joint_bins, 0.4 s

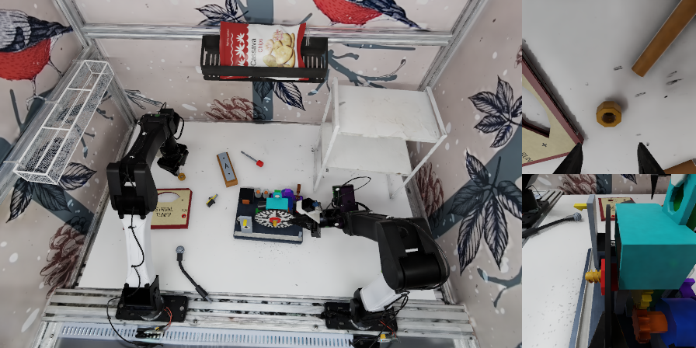R joints 10 94 35 2 -66 -55, 261 -102 85, 5 94 -34, 100 -5 0, 3. L joints 1 136 122 -76 2 -72, 461 307 63, 0 -1 -100, 96 -29 0, 45. Camera -108 -19 932, 54 2 -84, 4 -100 0

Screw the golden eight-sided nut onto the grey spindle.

128 128 128 128 128 128 0 127 127 106 149 125 125 121
